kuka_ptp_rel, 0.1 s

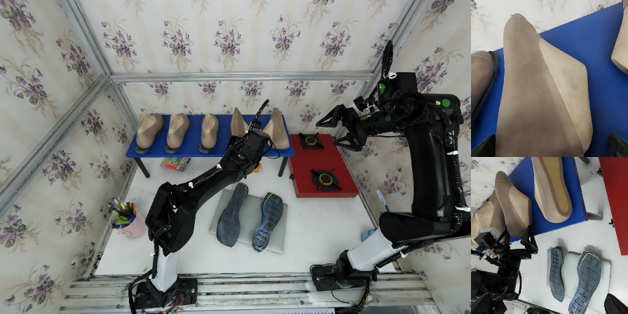R joints -6 96 129 -90 -30 31, 339 -247 388, 52 47 -71, -24 -72 -65, 94. L joints -44 114 96 -16 -36 -2, 466 -3 234, 90 -2 -44, -17 -94 -30, 94. Camera -74 83 789, 64 -6 -76, -8 -100 1

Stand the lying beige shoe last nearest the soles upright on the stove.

R: GRIP(94.2)
L: PTP_REL {A1 0.57, A2 0.52, A3 0.03, A4 0.80, A5 0.48, A6 0.41}
L: GRIP(94.3)
